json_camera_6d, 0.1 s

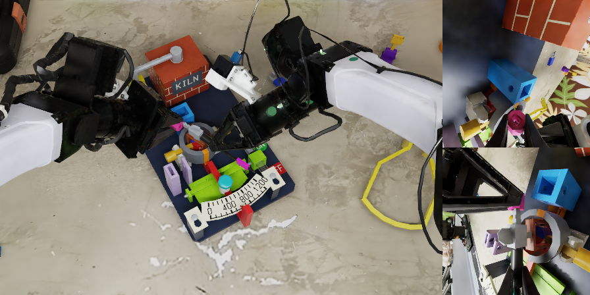R -5 -6 701, -78 45 44, 41 -17 90, 11. L -79 -40 719, 60 1 80, 47 -81 -34, 18. Camera 709, 2 -46 -89
{"right": {"position": [-0.005, -0.006, 0.701], "rotation": [-0.473, -0.880, 0.054, 0.411, -0.166, 0.897], "gripper": 0.011}, "left": {"position": [-0.079, -0.040, 0.719], "rotation": [-0.642, -0.583, 0.497, 0.472, -0.812, -0.343], "gripper": 0.018}}

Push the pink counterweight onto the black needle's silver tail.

{"right": {"position": [-0.006, -0.006, 0.704], "rotation": [-0.469, -0.882, 0.053, 0.411, -0.165, 0.897], "gripper": 0.000}, "left": {"position": [-0.085, -0.052, 0.722], "rotation": [-0.659, -0.580, 0.479, 0.454, -0.814, -0.363], "gripper": 0.000}}
